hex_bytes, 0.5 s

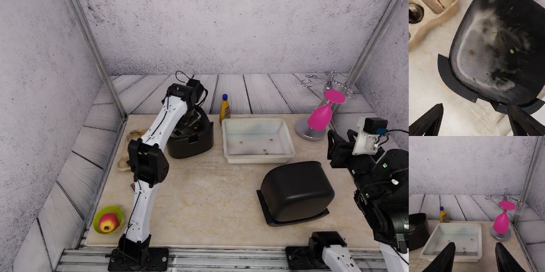R 355 460 392, -1 9 100, 100 1 1, 46. L -111 677 638, -19 93 32, 69 -11 72, 75. Camera 880, -2 76 65, 100 3 0

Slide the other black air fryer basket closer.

8008008008008008007458F47418B78F790A7841FD
